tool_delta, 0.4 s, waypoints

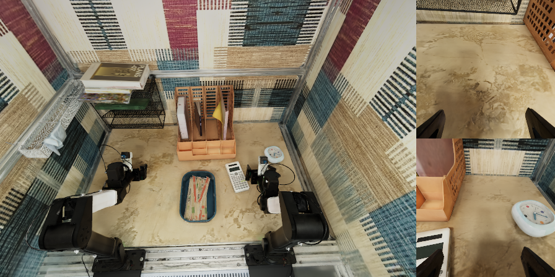R 240 825 488, -2 34 94, 100 -2 3, 92. L -376 830 496, 5 52 85, 100 -5 -2, 92. Camera 915, -1 77 63, 100 1 0

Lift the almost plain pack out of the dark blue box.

R497467485501485500478
